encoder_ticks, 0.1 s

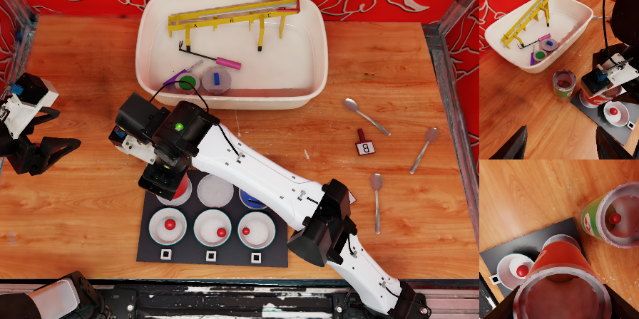R joints 60 138 142 -79 -3 -9, 254 144 132, 9 25 -97, 93 -37 -1, 76. L joints 27 77 81 -79 48 71, 276 303 267, 49 -59 -64, -77 -64 -1, 64. Camera -12 18 860, 38 -3 -93, 1 -100 3
2731,3621,3664,1145,2010,1950,76,2355,2921,2967,1150,2593,2852,64

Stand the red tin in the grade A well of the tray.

2731,3602,3595,1194,2016,1949,35,2355,2921,2967,1151,2593,2852,64
